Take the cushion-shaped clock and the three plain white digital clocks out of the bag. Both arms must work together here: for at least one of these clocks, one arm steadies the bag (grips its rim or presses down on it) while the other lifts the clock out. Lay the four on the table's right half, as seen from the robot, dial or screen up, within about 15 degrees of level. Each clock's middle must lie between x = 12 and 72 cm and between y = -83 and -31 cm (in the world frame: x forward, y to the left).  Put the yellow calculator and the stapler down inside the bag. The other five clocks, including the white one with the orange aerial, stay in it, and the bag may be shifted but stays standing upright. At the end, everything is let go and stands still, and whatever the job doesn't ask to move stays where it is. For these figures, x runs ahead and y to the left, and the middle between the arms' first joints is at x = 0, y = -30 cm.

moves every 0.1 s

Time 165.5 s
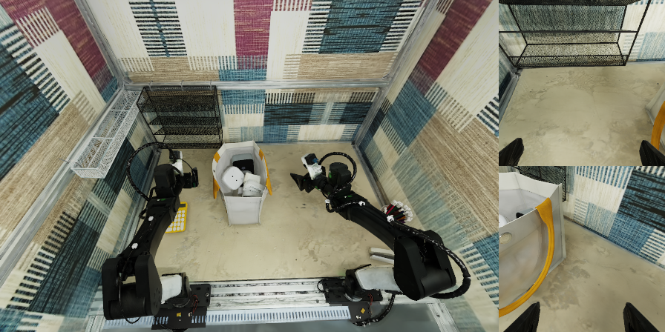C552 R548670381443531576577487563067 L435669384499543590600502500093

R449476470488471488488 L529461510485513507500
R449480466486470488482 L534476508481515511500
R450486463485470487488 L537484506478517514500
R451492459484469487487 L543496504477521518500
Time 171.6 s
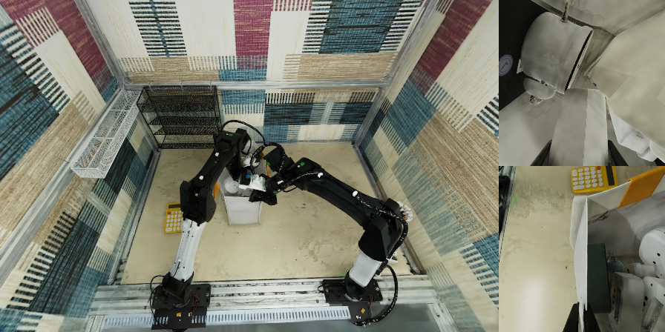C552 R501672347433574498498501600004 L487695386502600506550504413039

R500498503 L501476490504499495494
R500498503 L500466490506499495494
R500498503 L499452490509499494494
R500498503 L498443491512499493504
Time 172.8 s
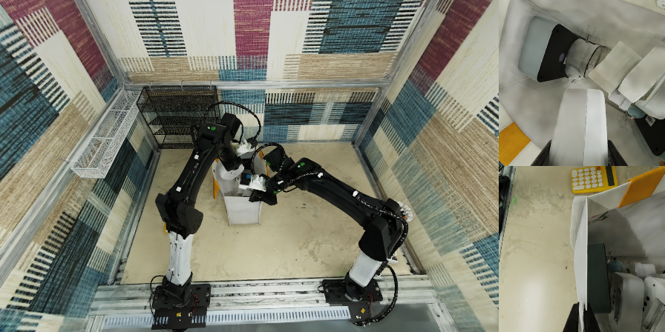C552 R501672347433574498498501600004 L485665382513594531551521417038

R499498502 L496451495515499492500
R499498502 L496452496515500493500
R499498502 L497461497512500494500
R499498501 L497466498511500494500
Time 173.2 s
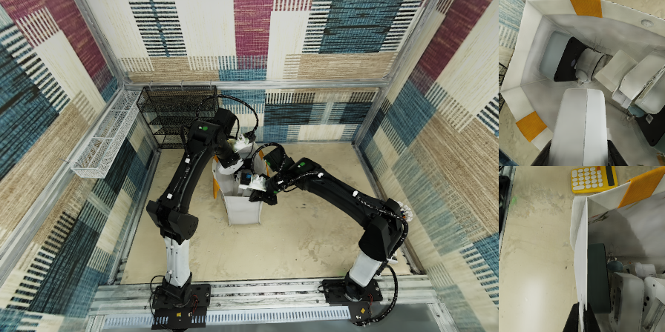C552 R501672347433574498498501600004 L485656381517590540552526419038

R499498501 L498467499511500494500
R499498501 L498465499512500494500
R499498501 L498465498512500494500
R499498501 L498467498511500495500
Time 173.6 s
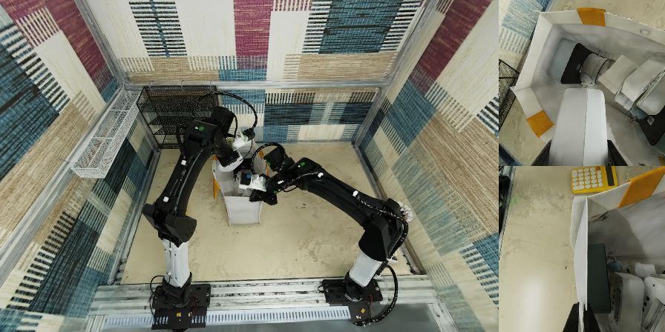C552 R501672347433574498498501600004 L484651381519588545553529420038

R499498501 L497470499510500495500
R499498501 L497473499510500495500
R499498501 L497471499510500495500
R499498501 L498469498511500495500
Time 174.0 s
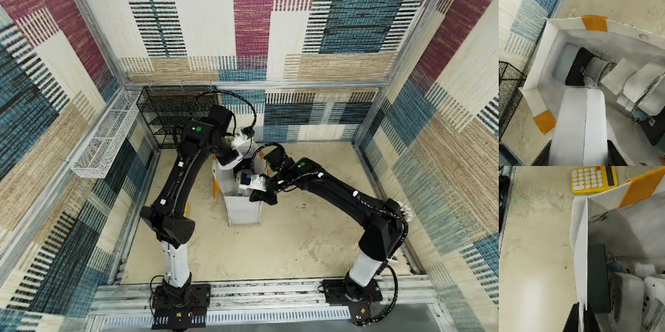C552 R501672347433574498498500600004 L484648380520586547553531421038

R499498501 L498473499509500496500
R499498501 L498477500508500496500
R499498501 L497479500508499496500
R499498501 L497481500507499496500
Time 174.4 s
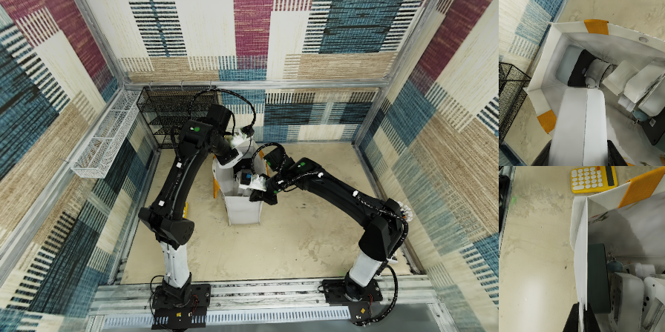C552 R501672347433574498498500600004 L484647380520585549553532422038

R499498500 L498481500507499497500
R499498501 L498482500506500497500
R499498500 L498485500505500497500
R499498500 L499489500504500498500
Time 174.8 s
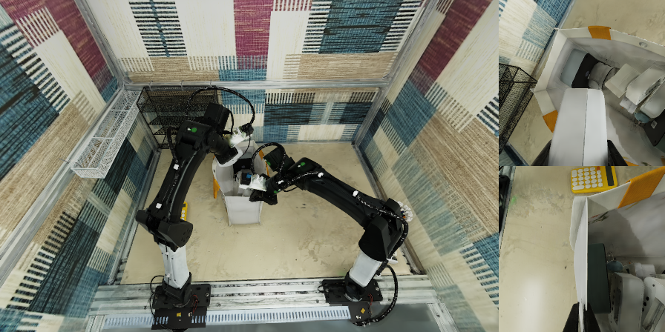C552 R501672347433574498498500600004 L484643380522582553554535423038

R499498500 L500493501503500498500
R499498500
R499498500 L500504501
R499498500 L500506501
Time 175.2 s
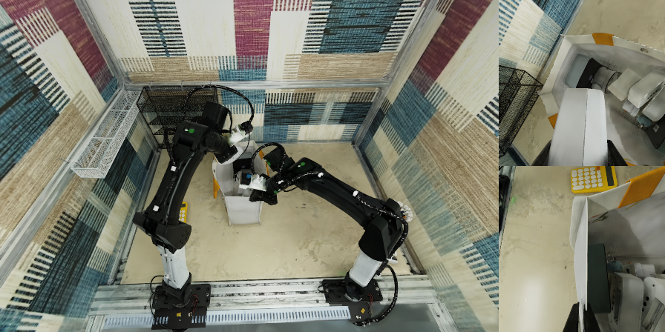C552 R501672347433574498498500600004 L484641380523580555554536424038

R499498500 L500505500
R499498500 L499501500
R499498500
R499498500
R499498500
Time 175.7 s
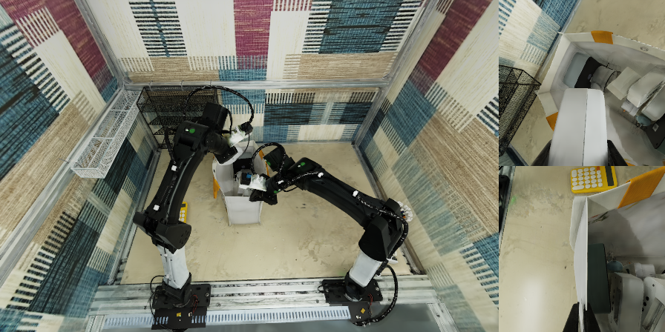C552 R501672347433574498498500600004 L484642380523581554554536424038

R499498500
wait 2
R499499500501500500532
R499499500500500500532
R501502496497500499520
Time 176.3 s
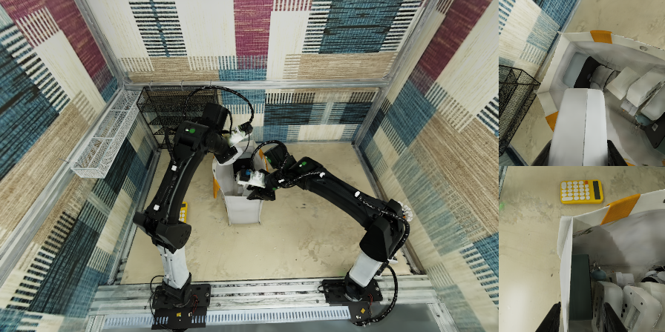C552 R499668351429570505498490600034 L484642380523581554554535424038

R508514487490500494500
R510523484487500492500
R511523483487500492500
R510522484488500492500
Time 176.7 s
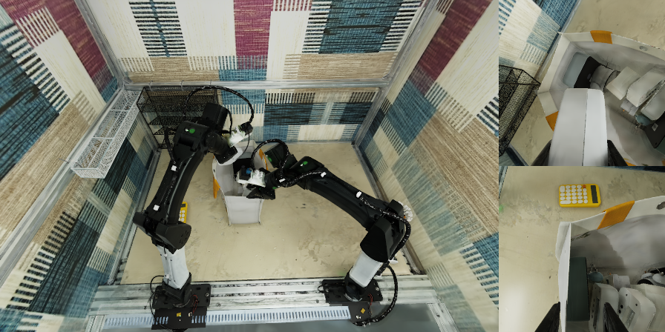C552 R499667351428569506498489599035 L484642380523581554554535424038

R509521485488500493500
R509514487490500494500
R509506490492500495500
R511489494495500497500
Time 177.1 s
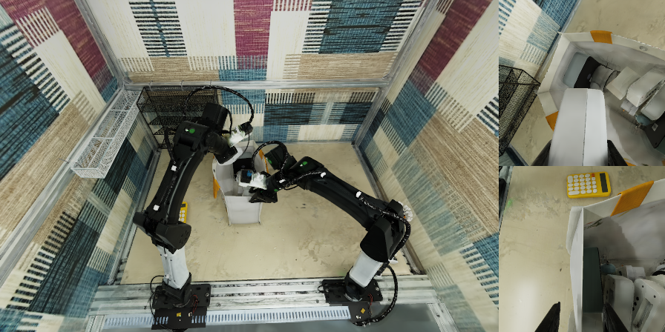C552 R502669348432573501498497600035 L484642380523581554554535424038

R513473497497500498500
R518465500
R523467498499501498500
R541482494497504494500
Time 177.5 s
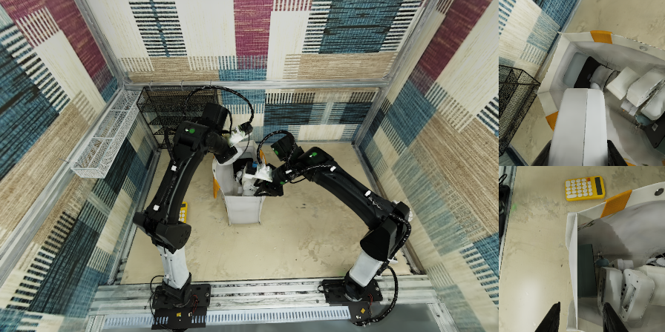C552 R507660349432573502501498600035 L484642380523581554554535424038

R557489490497507491500
R575495487496512488500 L506500501501502501500
R586501484496515485500 L511500502503504502500
R589513482494518482510 L525499505507510504500
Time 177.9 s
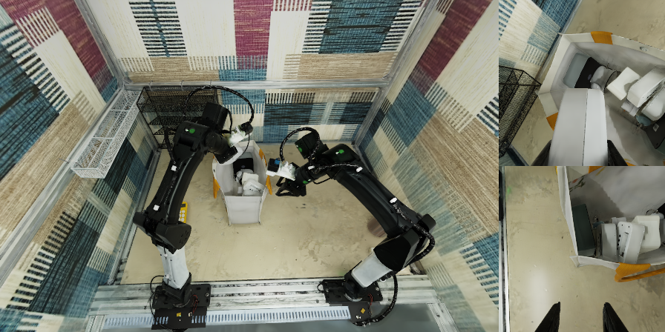C552 R525658348438578507513502599035 L484642380523581554554536424038

R588523482492519480510 L538498508512516507500
R587531481490520479511 L558494509520523510500
R586532481489521479506 L569491511526527513500
R586531479488523479509 L577490510531528515500
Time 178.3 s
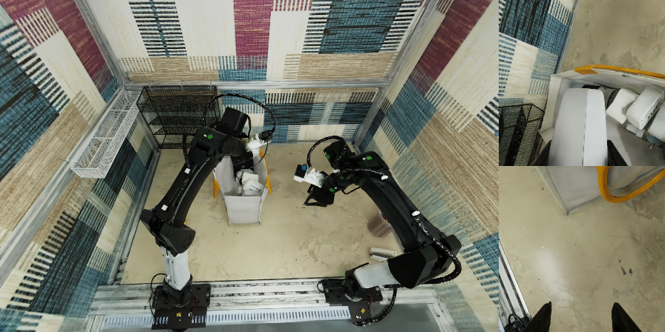C552 R556667344457590511541508591051 L502642381531574560529553420038

R585530477488523479506 L580486510535527516500
R584528473488524479507 L578499508532524516500
R584527470488525479500 L576510507529521516500
R582525466488525480500 L571531507523517515500
